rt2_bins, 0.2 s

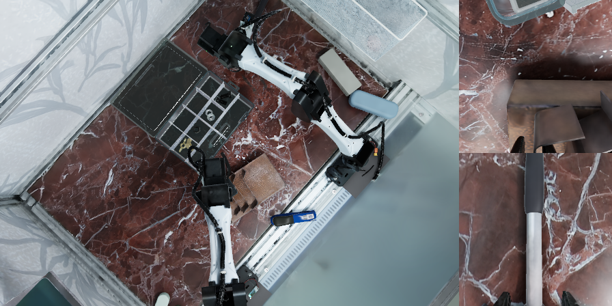R 528 -328 68, 18 -52 -84, -94 -33 0, 37. L 262 80 73, 1 1 -100, -24 -97 -2, 13. Camera 265 17 1157, 5 -5 -100, -74 -67 0

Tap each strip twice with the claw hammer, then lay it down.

0 128 128 128 128 128 128 157 127 128 132 128 128 128 220
